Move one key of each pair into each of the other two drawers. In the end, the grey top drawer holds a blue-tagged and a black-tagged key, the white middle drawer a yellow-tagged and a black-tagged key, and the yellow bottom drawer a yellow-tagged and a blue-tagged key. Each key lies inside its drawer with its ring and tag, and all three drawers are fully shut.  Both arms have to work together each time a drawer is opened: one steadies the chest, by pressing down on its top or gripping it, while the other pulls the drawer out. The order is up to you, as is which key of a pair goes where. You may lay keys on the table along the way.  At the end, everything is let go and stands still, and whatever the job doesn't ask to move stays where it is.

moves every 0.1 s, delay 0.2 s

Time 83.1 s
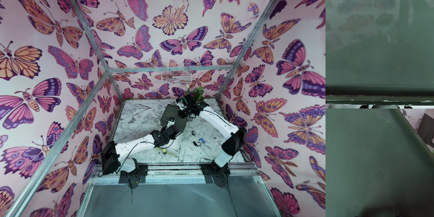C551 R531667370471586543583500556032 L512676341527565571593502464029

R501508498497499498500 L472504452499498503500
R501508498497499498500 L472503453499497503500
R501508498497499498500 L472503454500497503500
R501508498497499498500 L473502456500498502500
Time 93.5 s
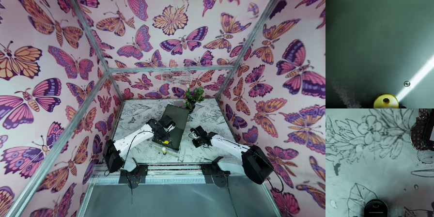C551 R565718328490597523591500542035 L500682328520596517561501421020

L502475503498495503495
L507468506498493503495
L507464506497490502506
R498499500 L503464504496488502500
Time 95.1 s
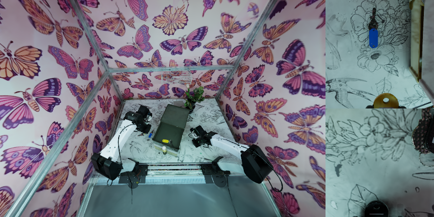C551 R565718328489597522590500543035 L464675336510598517592497460020

L483560511510480499500
L485559511510481500500
L490548513509484500500
L493539514509488499500
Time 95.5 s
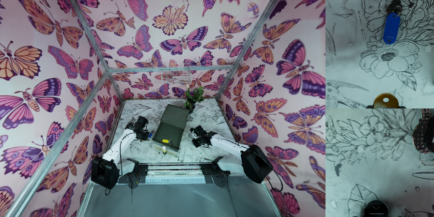C551 R565718328490597522590500543035 L457698332506598519597499476020

L497527516508491499500
L498523513506494499500
L499518509504496500500
L498515504501497501500
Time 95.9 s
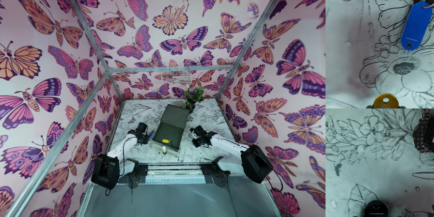C551 R565718328490597522590500543035 L455712331504597523599499485020

L498509504501497501500
L498505504501497501500
L498503504501497501500
L497503503
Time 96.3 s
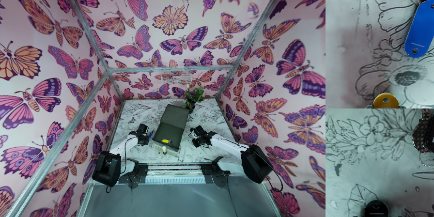C551 R565718328490597522590500543035 L455716332504597523599499486020

L497503502
L497503501
L497502501
L498501501
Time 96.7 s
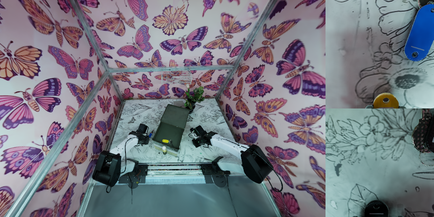C551 R565718328490597522590500543035 L455716333504597524599499486020

hold
hold
hold
hold
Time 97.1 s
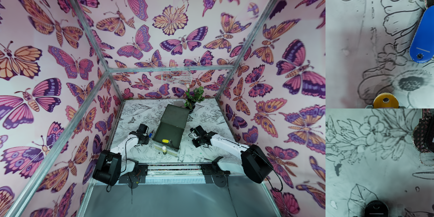C551 R565718328490597522590500543035 L454717333503597524599500488020

R499501501 L500502502
R498503502502500501500 L501505503502500499500
R499504502 L500505501501500500517
R499505501 L500503498500501500517
R501507499501500500495 L500501496498501500511
R502509496500500499495 L499501493497501500500
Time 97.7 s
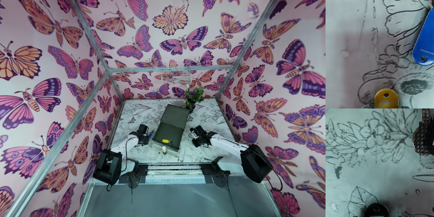C551 R564718329489597523590500543035 L454718333503597525599500489030

R504509494499500499491 L500491492496502500500
R505510492498500498491 L502480491496503499500
R505508491497500498491 L505464502502507496500
R505507491497500498491 L508450515510510492500
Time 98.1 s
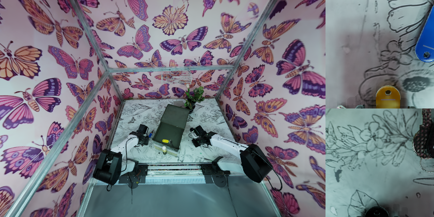C551 R564719329489597523590500543026 L453718331502598522599501489035

R505503491497500498491 L514459520517517492500
R505500492496500497491 L520474520519524493500
R505493490496500498495 L523491516518527496500
R504485489495500498495 L524501514517527497500
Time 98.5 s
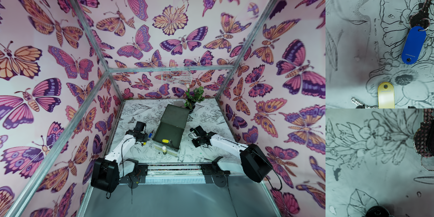C551 R564719329489597523590500543020 L454706336508594533598498482035

R501467488497499501495 L520502511514522498500
R498450488499499504506 L517498511512518498500
R494435485501498507500 L512494509509512498500
R492428481501497508500 L509494505506508498500
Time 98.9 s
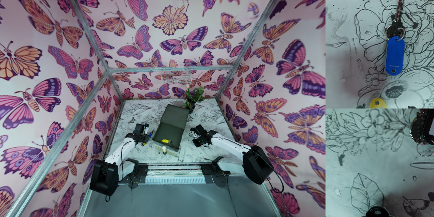C551 R565713327490598520590500544020 L458709338517590540593499463035

R488429479500495506500 L508495502504506498500
R484431479500494504500 L508495501503505498500
R477438483498492501500 L508495501503505498500
R473444487497492499500 L507495501503505498500
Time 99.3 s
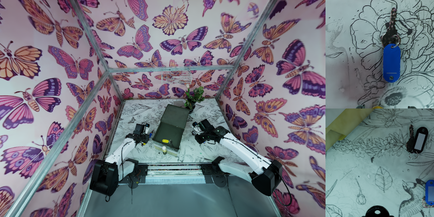C551 R560687326479594527588506547020 L459709339518589542591500459035

R467453492496491496500 L507495502503504498500
R464459494496491495500 L506495501502504498500
R457468498497490494500 L504497501502502499500
R452475502498490493500 L503498500
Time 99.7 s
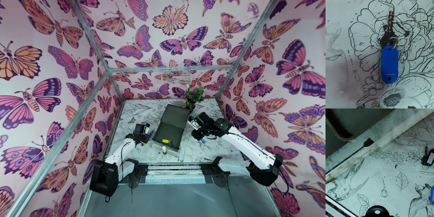C551 R548666325473593524581508558020 L459708340520588543590500457035

R443490508499489491500 L502499500
R436501513500488490500
R430514517501488492500
R427521520503488495500
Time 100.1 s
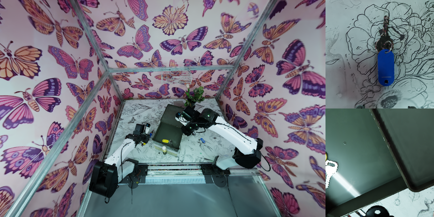C551 R528658327475595519572506569020 L460707340522587544590500456035

R436529518503488496500
R443533517503489497500
R460533513503492498500
R472531510503494499500
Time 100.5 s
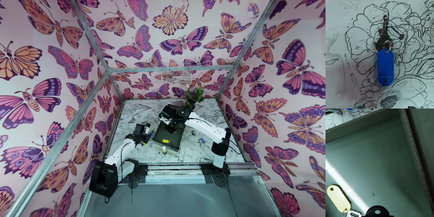C551 R505666334478597514564503577020 L461707340522587544590500456035

R485523505503496500500
R492520502503497500500
R497519499501498498500
R500514498
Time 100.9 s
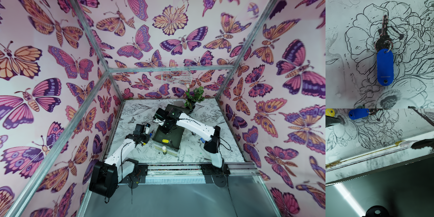C551 R497675337479597514561502579020 L461707340522587544590500455035

R500506498
R500504498
R499499499
R499497499503498500500
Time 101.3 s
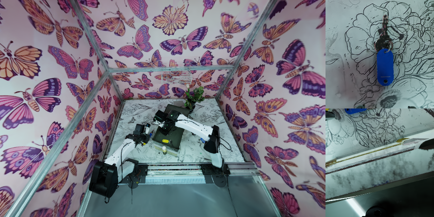C551 R497680336481597512561502580020 L461707340522587544590500455035

R500498498
R500497498
R500497498
R500496499
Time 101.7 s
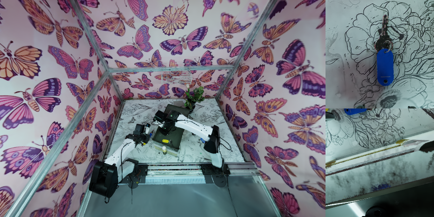C551 R497680336481597513560501580020 L461707340522587544590500456035

R501496500
R501497500
hold
hold
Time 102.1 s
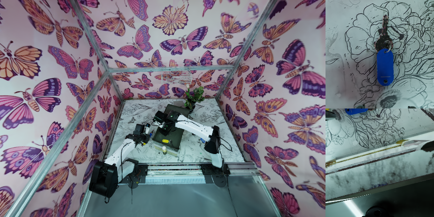C551 R497679336481597514559500581020 L461707340522587544590500456035

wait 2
R499503500
R497506501500500501500
R499506500500500501517
R501505499499500500517
R502501499499500499511
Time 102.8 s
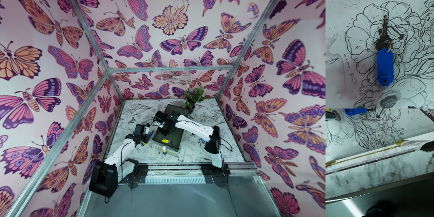C551 R497680336481597514559499581022 L461707340522587544590500456035

R503498498
R503493497498500499500 L499499503
R504487497 L498498505502499500500
R499471495500497503500 L502498514502498500500
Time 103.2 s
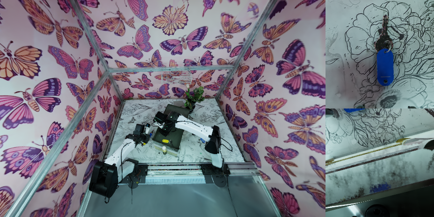C551 R498681336482597514559499581036 L461707340522587544590500456035

R494460494501495507500 L507498522503497500500
R495463490502490510500 L510505527502497500500
R498469486502486511500 L513506532504497499500
R504480481502480513500 L510509528505498499500
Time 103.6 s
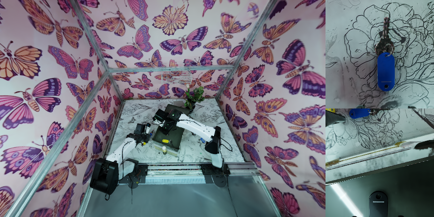C551 R497673336478596516557499582036 L462710341521588543590500457035

R504488480503476515500 L507511521505499498500
R505497480504472517500 L504509514504499499500
R502499483505470520500 L501511506
R502501484505470521500 L500509501500500500500
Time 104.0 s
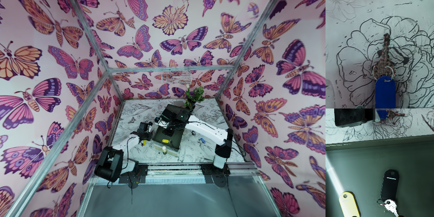C551 R501667329466593513541502591036 L464714347521587544590500457035

R501501484506470521500 L499507499499500500500
R498500485505474519500 L499503501
R496499486504477516500 L499503500
R495499490502484512500 L499503500
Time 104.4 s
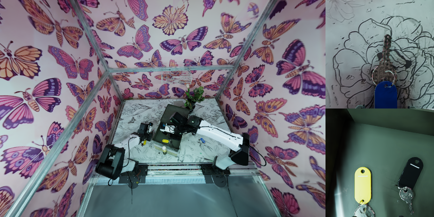C551 R507670322450587505515502599036 L465716347521587545591500458035

R497501492501489508500 L499503500
R497501496499493506500 L499503500
R496499498499496504500 L499503500
R495498500498498504500 L499502500
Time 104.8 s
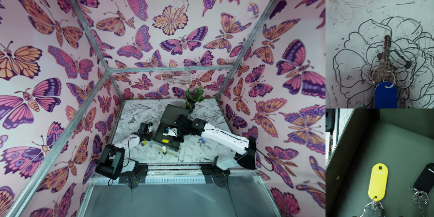C551 R508671318443582500500500600036 L465716347521587545591500458035

R495499500498499503500
R496499500498499503500
R496499500498499503500
R497500500498499502500
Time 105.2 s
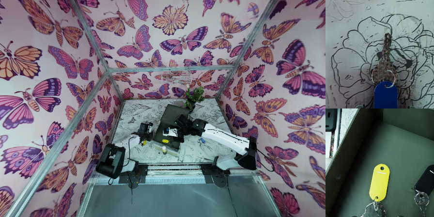C551 R508671318442581500498499600036 L465717347521587544591500458035

R498500500
hold
hold
R500502501
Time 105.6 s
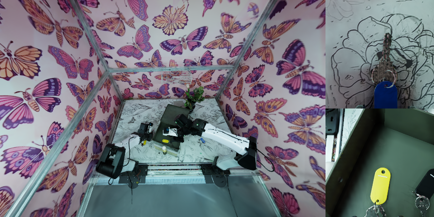C551 R507670318440580498497500600036 L465717347521587544591500458035

R500502501
R500502501
R500502501
R500502501
R500502501
R502505502499505493500
R504507503498509486500
R500506506499514481500
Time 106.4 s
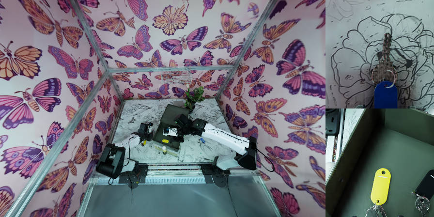C551 R507670318440580498497501600036 L465717347521587544590500457035

R494501507500517478500
R487505507501517481500
R484512507502517484500
R490521504501513489500
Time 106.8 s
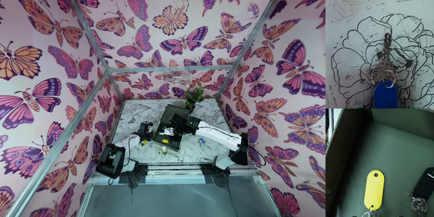C551 R504672320452588501506502600036 L465717347521587544590500457035

R493522501501509493500
R498517498501505496500
R500516496501503496500
R500512496501502497500
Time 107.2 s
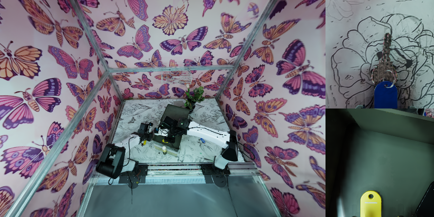C551 R499677321462592505516501599036 L465717347521587544590500457035

R500507498501502498500
R500504500501502498500
R500503500501502498500
R500503500501502498500
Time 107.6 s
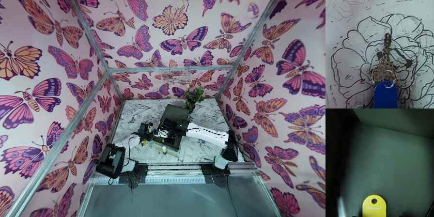C551 R499680320463593504516502599036 L465717347521587544590500457035

R500503500501502498500
R500502500
hold
hold
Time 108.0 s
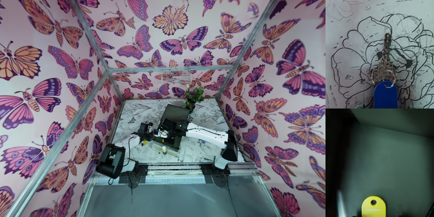C551 R499681320464593505517501599036 L465717347521587544590500457035

hold
hold
hold
hold
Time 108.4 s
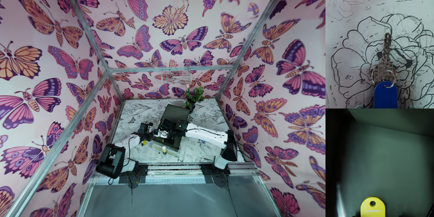C551 R499681320465593506518500598036 L465717347521587544590500457035

R499501500501500501500 L501502501
R498503500 L501504503502500500500
R499505499 L501506502
R500508498 L501507501
R503511497500500501495 L500509497501500500495
R507513496499500500495 L499511493499500500495
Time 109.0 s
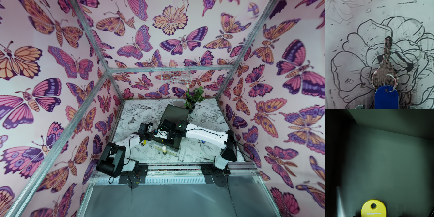C551 R499681320464593507518500598036 L465718348521587545590500457035

R511511496498500497491 L498512491498500500491
R514511495497500495491 L498512490497500500491
R513506495497500494491 L498510489497500501491
R511500496497500494491 L497508490497500501491
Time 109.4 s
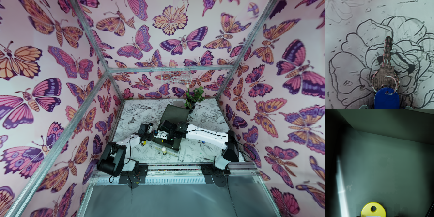C551 R498682319462592508518499598027 L465719348521587545590500457027

R511494497497501493491 L498504490496500501491
R511489497497501493491 L499500491495500501491
R518479504497505493495 L499493488494502501495
R524467511498509494495 L500486485493503501495
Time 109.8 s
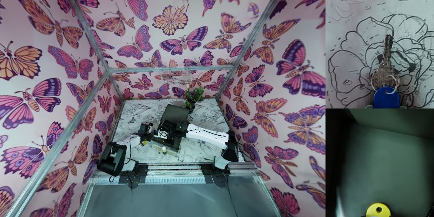C551 R499681319464593507518499598021 L465719348521587545590500457020

R533455518499519496495 L502466484494510498495
R542451521499528496506 L503447485496516495506
R558461515499536497500 L503429486498525492500
R569467508499540498500 L504421482498532490500
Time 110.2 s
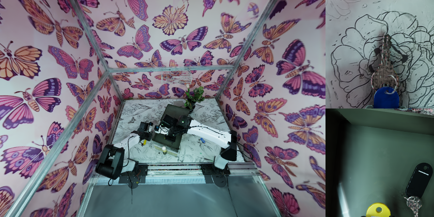C551 R503670322468594509527500596021 L464712347522589540589499454020

R580475503500544501500 L506423478498537490500
R585480503501547502500 L509426474498540490500
R579495505501547503500 L515436471498541491500
R570505509502547504500 L518444470498541492500
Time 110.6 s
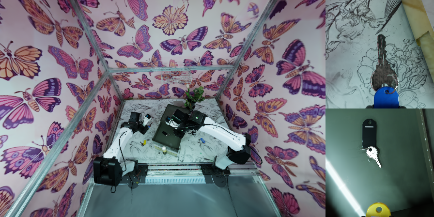C551 R522660325474595520561500579021 L463684350538584539575497434020

R557524511502545503500 L529457465497543495500
R547536515502544502500 L538465462498544498500
R534539516503539501500 L554476456499549502500
R525536517504534502500 L565483453500552504500
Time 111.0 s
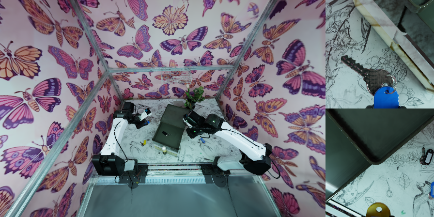C551 R544664326486595529590500544021 L466664348553581525545499411020

R516524515505526502500 L569499455501553506500
R513514512505519503500 L566512460502552507500
R508503508505512503500 L558530463501548508500
R508501504503506502500 L552539465501544508500
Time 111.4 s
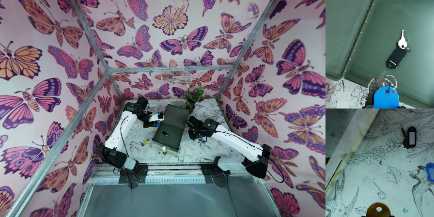C551 R551677328498595530599498515021 L488658338556583499492505400020

R507498502503504501500 L536540469500534506500
R507498502502503500500 L525536473500525504500
R507498502502502500500 L512531480499515502500
R506498502502502500500 L505528485498508502500
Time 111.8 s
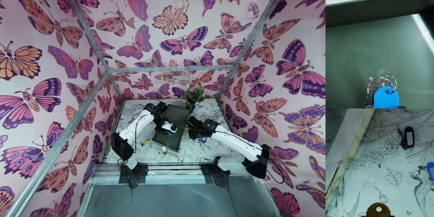C551 R552678329498595531600499509021 L506669328544587477449503414020

R506498502 L500523488496504502500
R506498502 L498519488495502502500
R506498501 L498513489496502502500
R505498501 L499509489496501501500
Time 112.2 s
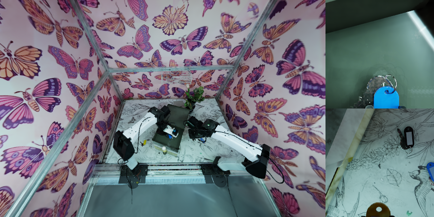C551 R552678329498595531600499508021 L507676325541588474442503418020

R503499500 L499505490496501501500
L498505489496501501500
L498504489496501501500
L498504489496501501500
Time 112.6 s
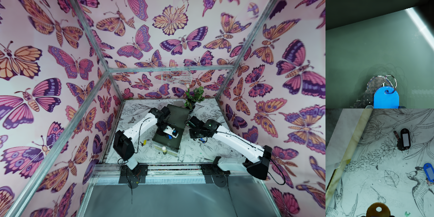C551 R553678329499595532600499507021 L507678325541588474442502419020

L499502490497501501500
L500500492
L500498494
L499498496
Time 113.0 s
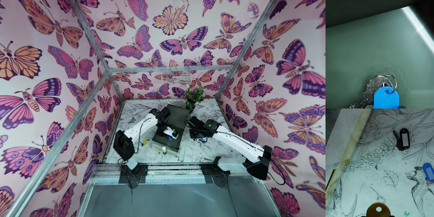C551 R553678329499595532600499507021 L507679324539588472441500419020

L499498497
L499498498
L499498498
L499498499
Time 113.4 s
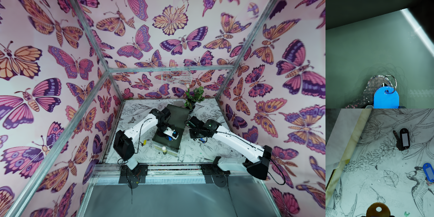C551 R553678329499595532600499507021 L507679323539587471441499419020

hold
hold
hold
hold
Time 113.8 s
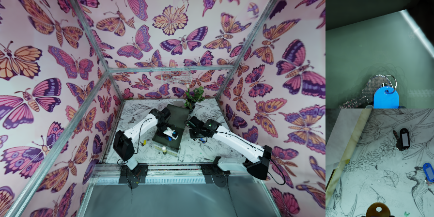C551 R553678329499595532600499507021 L507679322539587471441499419020

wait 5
L501503502
L502505502501500499500
L501505501500500500517
L501503500500500500517
L500501500499500500511
L499500498
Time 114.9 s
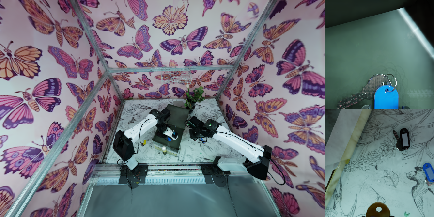C551 R553678329499595532600499507021 L507680322538587470441498419030

L500491498498499500500
L500482496497497500500
L499460498499487495500
L498442501501478491500
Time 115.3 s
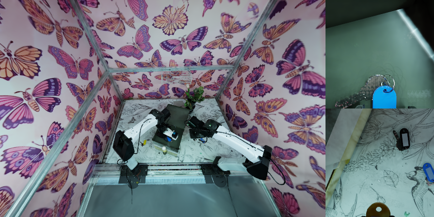C551 R553678329499595532600499507021 L506679321538587469441497419036

L490439496502470489495
L483443494502464488495
L478464484499463489491
L477481478497463490491
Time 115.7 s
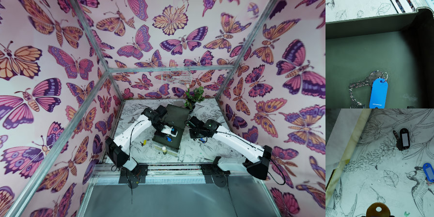C551 R553678329499595532600499507021 L504663319551584480458504409033

L478495478496464490491
L480499482497464489491
L482510488498464488491
L485517494499463487492
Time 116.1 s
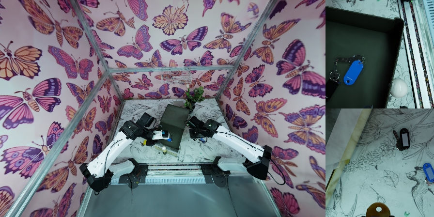C551 R553678329499595532600499507021 L493657307564577498492504400020

L492524507500465488493
L498524518502467488495
L507518528503472490495
L511513530505477491495
